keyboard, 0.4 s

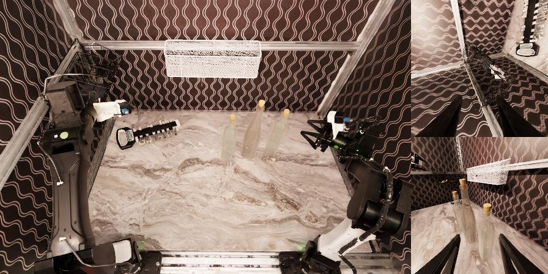R 384 631 536, -80 4 60, 60 2 80, 64. L -341 464 494, -24 39 89, 0 91 -41, 60. Camera 892, 0 79 62, 100 0 0

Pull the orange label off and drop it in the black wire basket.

-
